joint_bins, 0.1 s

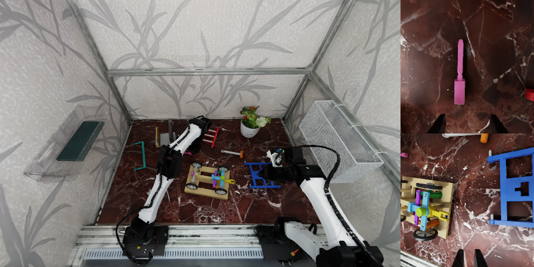R joints 0 58 50 -58 -25 12, 224 -234 169, 38 42 -83, -2 -89 -46, 10. L joints -30 149 141 -84 -13 -109, 447 98 48, 9 21 -97, 98 -19 5, 42. Camera -119 46 888, 64 1 -77, 0 -100 -1

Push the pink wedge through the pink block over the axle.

128 128 128 128 128 128 26 128 127 127 129 128 129 115
